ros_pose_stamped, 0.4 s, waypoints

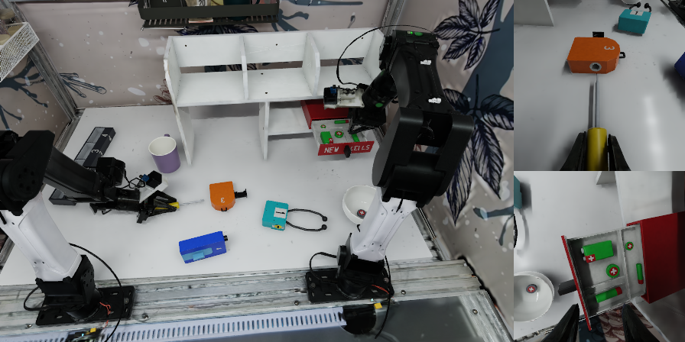R 333 -360 224, 29 19 -94, 95 -18 25, 41. L 257 141 20, 12 -87 -49, -99 -14 1, 19. Camera -227 -69 712, 65 -5 -76, -8 -100 -1
right_pose: {position: {x: 0.3327, y: -0.3600, z: 0.2236}, orientation: {x: 0.749, y: 0.639, z: 0.174, w: 0.020}}
right_gripper: {position: 0.0408}
left_pose: {position: {x: 0.2570, y: 0.1412, z: 0.0204}, orientation: {x: 0.652, y: -0.564, z: 0.379, w: 0.336}}
left_gripper: {position: 0.0186}

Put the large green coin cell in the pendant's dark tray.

right_pose: {position: {x: 0.3743, y: -0.3489, z: 0.1881}, orientation: {x: 0.722, y: 0.675, z: 0.152, w: 0.008}}
right_gripper: {position: 0.0419}
left_pose: {position: {x: 0.2569, y: 0.1412, z: 0.0204}, orientation: {x: 0.651, y: -0.565, z: 0.379, w: 0.336}}
left_gripper: {position: 0.0000}
